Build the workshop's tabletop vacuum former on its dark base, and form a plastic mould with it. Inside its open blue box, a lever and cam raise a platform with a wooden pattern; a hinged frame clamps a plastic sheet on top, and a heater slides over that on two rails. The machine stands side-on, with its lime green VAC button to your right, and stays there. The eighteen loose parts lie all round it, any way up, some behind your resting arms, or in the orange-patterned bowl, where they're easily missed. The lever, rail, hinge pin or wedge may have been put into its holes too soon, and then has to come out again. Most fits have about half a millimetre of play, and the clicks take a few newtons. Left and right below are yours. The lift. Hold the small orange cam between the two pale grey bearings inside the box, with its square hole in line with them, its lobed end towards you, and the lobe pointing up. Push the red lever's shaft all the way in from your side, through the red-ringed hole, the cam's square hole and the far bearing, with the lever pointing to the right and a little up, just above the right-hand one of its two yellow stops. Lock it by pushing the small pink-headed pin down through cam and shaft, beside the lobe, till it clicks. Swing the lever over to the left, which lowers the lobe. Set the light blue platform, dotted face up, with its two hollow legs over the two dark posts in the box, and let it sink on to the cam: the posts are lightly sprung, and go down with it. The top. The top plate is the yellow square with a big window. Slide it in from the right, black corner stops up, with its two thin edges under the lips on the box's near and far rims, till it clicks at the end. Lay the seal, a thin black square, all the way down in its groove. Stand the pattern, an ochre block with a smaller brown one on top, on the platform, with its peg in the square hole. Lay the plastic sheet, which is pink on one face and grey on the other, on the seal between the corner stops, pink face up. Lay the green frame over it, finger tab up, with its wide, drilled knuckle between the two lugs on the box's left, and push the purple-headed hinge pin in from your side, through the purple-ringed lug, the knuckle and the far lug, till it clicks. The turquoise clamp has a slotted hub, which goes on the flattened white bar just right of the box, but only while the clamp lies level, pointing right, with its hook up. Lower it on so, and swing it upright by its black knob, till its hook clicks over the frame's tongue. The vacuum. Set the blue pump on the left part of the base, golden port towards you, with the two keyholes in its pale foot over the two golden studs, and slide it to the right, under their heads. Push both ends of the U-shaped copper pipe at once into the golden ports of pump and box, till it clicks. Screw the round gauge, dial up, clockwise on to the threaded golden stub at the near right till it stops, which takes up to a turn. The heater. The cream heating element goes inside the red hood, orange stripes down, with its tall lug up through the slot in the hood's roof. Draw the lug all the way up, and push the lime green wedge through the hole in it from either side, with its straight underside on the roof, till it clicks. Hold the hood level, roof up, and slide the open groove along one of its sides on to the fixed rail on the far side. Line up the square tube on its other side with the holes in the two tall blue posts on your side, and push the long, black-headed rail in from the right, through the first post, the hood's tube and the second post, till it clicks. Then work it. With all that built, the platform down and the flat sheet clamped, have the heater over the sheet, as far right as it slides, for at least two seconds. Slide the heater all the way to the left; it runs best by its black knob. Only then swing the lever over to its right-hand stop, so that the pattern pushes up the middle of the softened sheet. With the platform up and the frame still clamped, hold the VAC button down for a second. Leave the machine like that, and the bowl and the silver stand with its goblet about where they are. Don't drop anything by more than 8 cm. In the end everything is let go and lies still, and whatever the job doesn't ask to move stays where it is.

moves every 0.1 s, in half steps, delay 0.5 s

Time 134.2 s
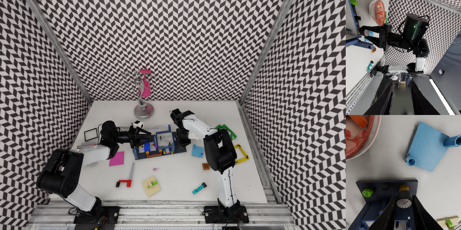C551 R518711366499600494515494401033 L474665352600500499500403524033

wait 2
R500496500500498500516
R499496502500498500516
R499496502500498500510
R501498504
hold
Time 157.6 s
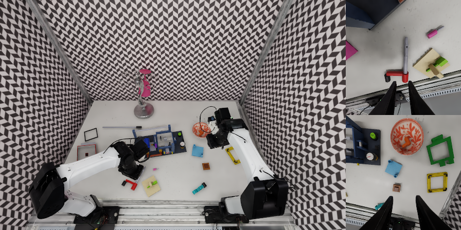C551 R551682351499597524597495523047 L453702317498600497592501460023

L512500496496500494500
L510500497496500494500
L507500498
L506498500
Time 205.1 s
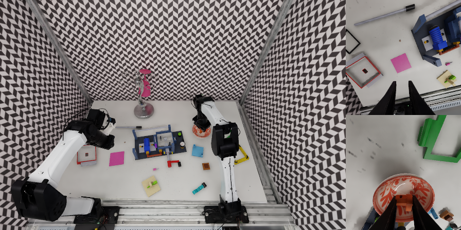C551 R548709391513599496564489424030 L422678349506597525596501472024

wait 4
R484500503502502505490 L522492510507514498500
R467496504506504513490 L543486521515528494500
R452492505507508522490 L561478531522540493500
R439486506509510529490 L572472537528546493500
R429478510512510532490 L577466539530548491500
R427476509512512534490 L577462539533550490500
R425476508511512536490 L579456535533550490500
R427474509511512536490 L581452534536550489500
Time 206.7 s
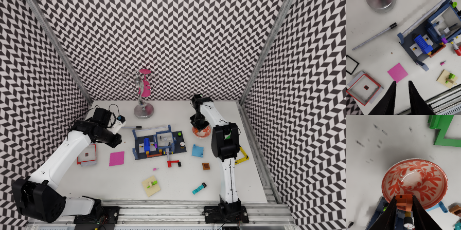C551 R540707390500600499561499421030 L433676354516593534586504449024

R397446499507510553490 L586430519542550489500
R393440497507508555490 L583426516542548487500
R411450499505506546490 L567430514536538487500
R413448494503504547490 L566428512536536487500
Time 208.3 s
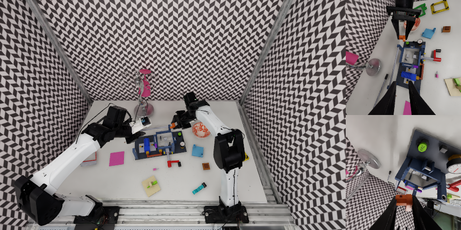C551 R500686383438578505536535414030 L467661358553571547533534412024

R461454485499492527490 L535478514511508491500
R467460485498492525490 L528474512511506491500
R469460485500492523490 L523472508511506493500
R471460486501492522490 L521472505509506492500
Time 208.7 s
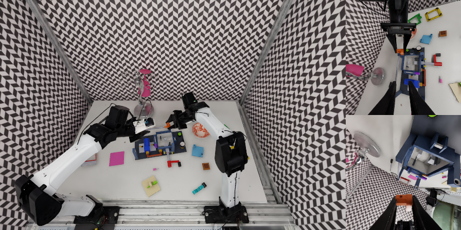C551 R492679378426568502532537413030 L473658358559565548526541413024

R472462484501490522490 L520474503509506492500
R472460484502490520490 L520474503509506492500
R474462485500490519490 L518474504508506494500
R475466485500492517490 L514478503506504494500
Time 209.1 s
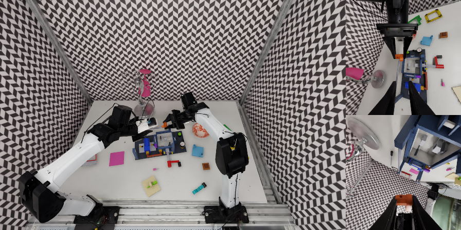C551 R489675376421561499530537412030 L475658359560563548525542413024

R478470490501492515490 L508484503504504495500
R481472494503494516490 L504494499
R483474494504494514490
R485476495504494512490
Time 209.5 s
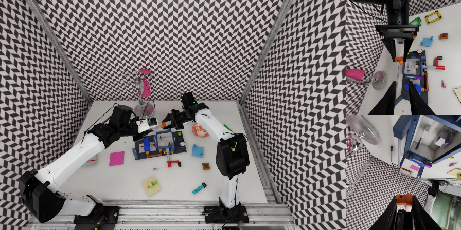C551 R487673374418558497529537412030 L476657359562562549525543413024

R484476497504494512490
R486480497503494510490
R490484499504496508490
R494490498
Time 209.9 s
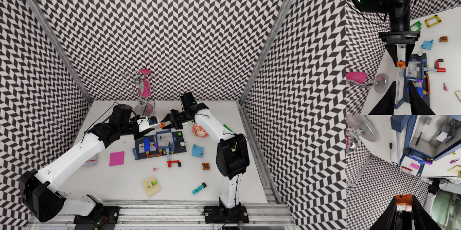C551 R486672373417556496529537412030 L478655360564559549524545414024

R497494501
hold
hold
hold
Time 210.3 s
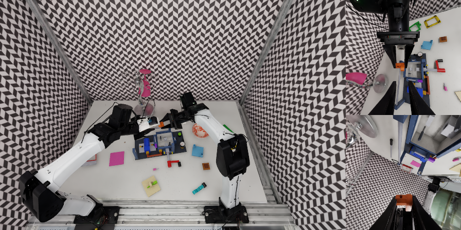C551 R484670373415553495529539412030 L478655360564559549524545414024

hold
hold
hold
hold
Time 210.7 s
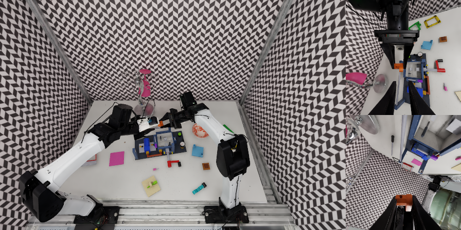C551 R484668373414551495529541413030 L478655360564559549524545414024

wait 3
L505506504
L511510510
L516514516500502500500
L518514521
L521510520
L519504517506504496500
L518500515506504496500
L519500513506504496500
L518502510
L518504508
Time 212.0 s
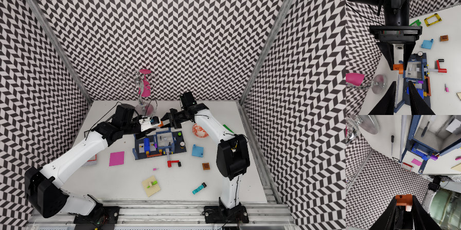C551 R484668373414551495529541413030 L479658362564561547523543413024

L519502506
L516500503
L514498503
L510496501
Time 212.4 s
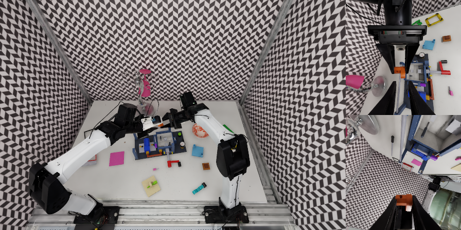C551 R484668373414551495529540413030 L481659364564560548523544413024

L510496501
L508496501
L508498501
L506498500
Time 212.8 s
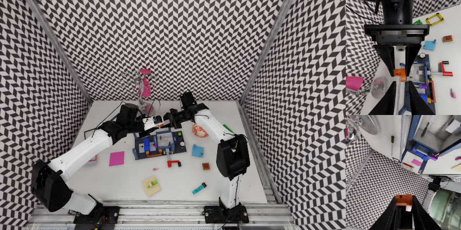C551 R484668373414551495529540413030 L482660365565559548523545413024

L504500499
hold
hold
hold
hold
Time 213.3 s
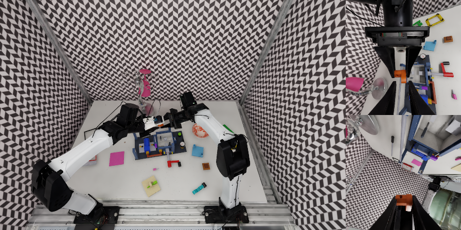C551 R484668373414551495529540413030 L483660365565559548523545414024

L502506501
L504508501
L506510502
L506510502497502501500
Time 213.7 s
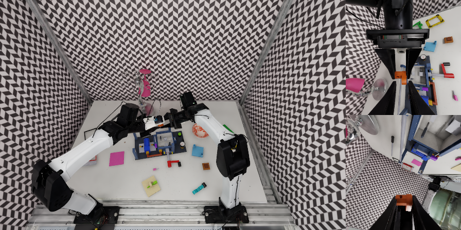C551 R484668373414551495529540413030 L483660365566558548523546414024

L506510502
L507508504
L506502502
L504496501
L502494501
L501492503
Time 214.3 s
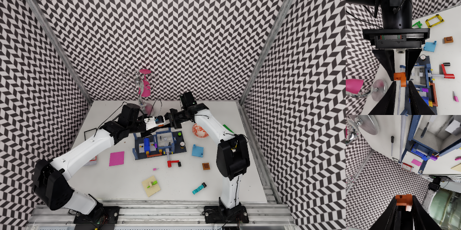C551 R484668373414551495529540413030 L484661366566558547522545414024

L501494503
L502494501
L500496500
hold
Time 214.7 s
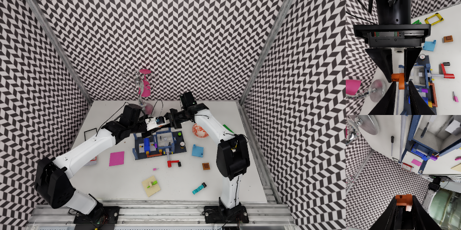C551 R484668373414551495529540413030 L485663366566559546521544413024

hold
L500498500500502500495
L500498500500502500495
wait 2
L498504499
L497504501
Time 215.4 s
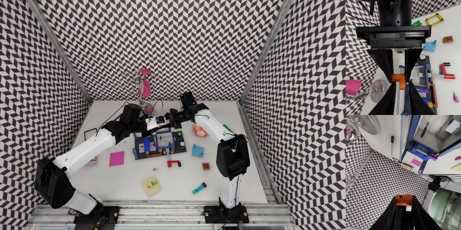C551 R484668373414551495529540413030 L485662366566559547521545413024

L497504501499500502493
L498504499500500500493
L498504499
L498504499
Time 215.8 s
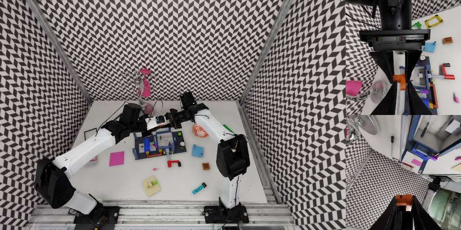C551 R484668373414551495529540413030 L485661366567558546521545413020

hold
hold
L498502499500498500495
L498504499500498500495
hold
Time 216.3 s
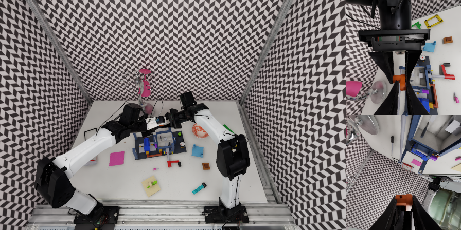C551 R484668373414551495529540413030 L486661366567558546521545413014

L497502501
hold
L496500501
L496500501499498502491
L496500501499498502491
L496500501499498502492
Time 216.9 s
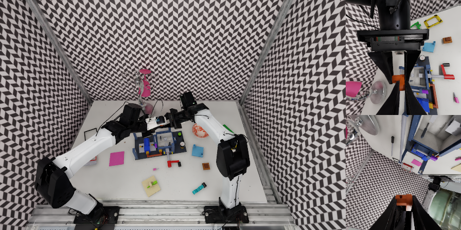C551 R484668373414552495529540413030 L486662366567558546520545413010

L496500501499498502492
L496500501499498502492
hold
hold
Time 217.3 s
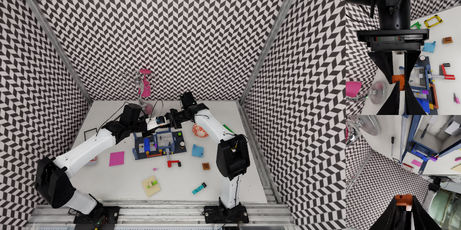C551 R484669373415552496529540413030 L486662366567558546521545413009

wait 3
R499498497499498502514
R499498497499498502514
R500498500500500500510
L504494499
R501502504 L506490500503504497492
R501500504 L506490500503504497492
R523490506 L506490500503504497492
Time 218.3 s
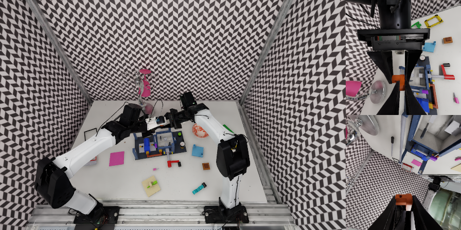C551 R484668373414551495529540413037 L485662366566559547521545413009

R540480507 L506490500
R551472507 L506490500
R544468507 L506490500
R537464502 L506490500
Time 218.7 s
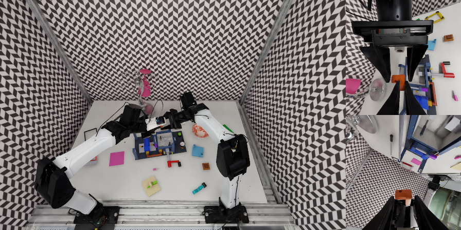C551 R484668372414551494530540413042 L485663366565561547521544413009

R531466496 L506492502
R529460495505498504500 L504494501
R528460497505500504500 L501496503
R524462498505500504500
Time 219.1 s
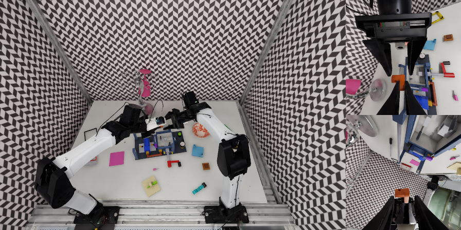C551 R488668373415552494529538412042 L485663366565560546521545413009

R522462497505500504500
R522460497507500504500
R524460498507500504500
R520462496508500503500
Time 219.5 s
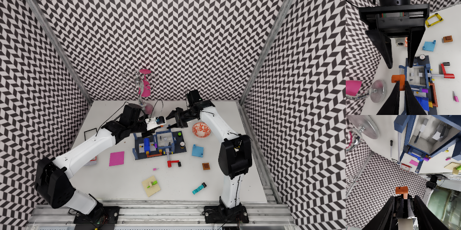C551 R492667373415553494530538412042 L485662366566559546520545413009

R512462496508500503500
R508466496507500504500
R507468498505500504500
R507468498507500504500
